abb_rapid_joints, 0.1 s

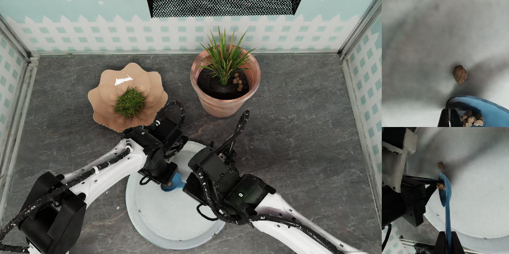R joints 46 83 61 -37 -8 78, 232 -30 138, 24 45 -86, -43 -74 -51, 4. L joints -38 117 82 -55 8 -7, 286 58 30, -7 -10 -99, -49 -86 13, 0. Camera 58 -34 916, 40 1 -91, 0 -100 -1
T_ROB_R: MoveAbsJ [45.9,82.9,60.9,-37.4,-7.8,77.7], vmax, fine, tool0;
T_ROB_R: g_MoveTo 4.4;
T_ROB_L: MoveAbsJ [-37.5,116.9,82.4,-54.8,7.7,-7.1], vmax, fine, tool0;
T_ROB_L: g_MoveTo 0.0;

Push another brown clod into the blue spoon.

T_ROB_R: MoveAbsJ [45.8,82.3,63.1,-40.5,-7.7,77.8], vmax, fine, tool0;
T_ROB_R: g_MoveTo 0.0;
T_ROB_L: MoveAbsJ [-36.6,114.6,84.5,-58.5,8.1,-6.2], vmax, fine, tool0;
